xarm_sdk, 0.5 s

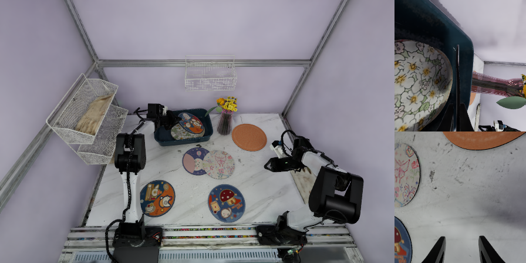R 294 -319 76, 31 40 -86, 22 -91 -35, 39. L 580 150 129, 52 -72 -46, 13 -47 87, 5. Camera -131 58 877, 64 -1 -77, -2 -100 0
right.set_servo_cartesian([294.1, -318.9, 75.5, -158.0, -22.1, 5.0])
right.set_gripper_position(362)
left.set_servo_cartesian([579.7, 149.5, 128.7, 117.8, -8.6, 31.0])
left.set_gripper_position(42)

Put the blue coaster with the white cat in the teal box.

right.set_servo_cartesian([294.1, -319.0, 75.4, -158.0, -22.0, 5.0])
right.set_gripper_position(356)
left.set_servo_cartesian([577.6, 149.3, 91.7, 120.0, -9.5, 29.3])
left.set_gripper_position(251)
